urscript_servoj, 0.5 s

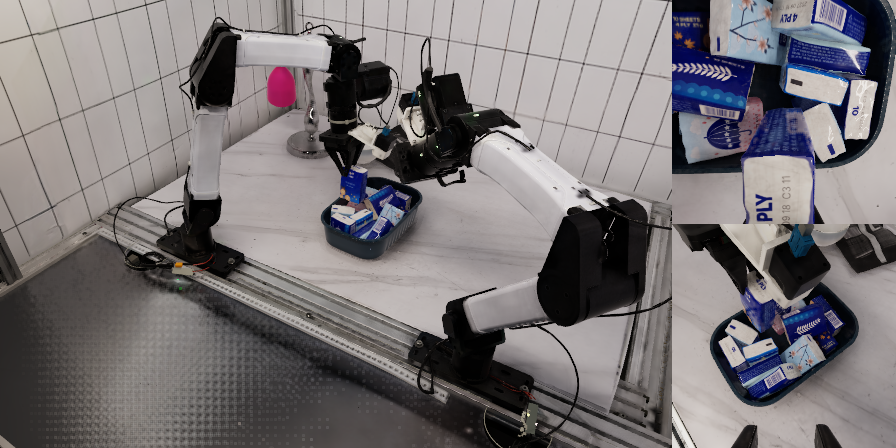R joints 52 51 55 -45 2 2, 176 -86 244, 49 58 -65, 77 -64 0, 29. L joints -37 103 93 -79 9 55, 254 84 154, -8 -15 -99, -100 4 7, 20. Camera -589 -391 718, 69 41 -59, 52 -86 1
servoj([0.9115, 0.8977, 0.9658, -0.7813, 0.0293, 0.0275]) # right
rq_move(172) # right
servoj([-0.6409, 1.7912, 1.6185, -1.3783, 0.1580, 0.9603]) # left
rq_move(199) # left

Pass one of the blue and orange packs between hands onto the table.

rq_move(171) # right
servoj([-0.6426, 1.7655, 1.6316, -1.3904, 0.1547, 0.9600]) # left
rq_move(229) # left
